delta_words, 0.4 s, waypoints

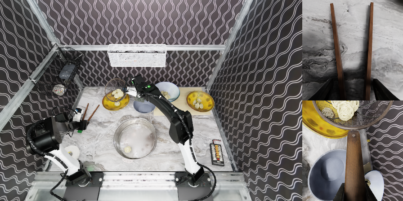R -84 678 601, -24 76 61, 22 -56 79, 27. L -501 875 499, 11 73 68, 99 0 -16, 67. Camera 892, 0 78 63, 100 0 0

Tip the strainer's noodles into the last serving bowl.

R right 2 down 5 away 27 tipaway 18 ccw 6 tipright 9 close 27 L right 0 open 2
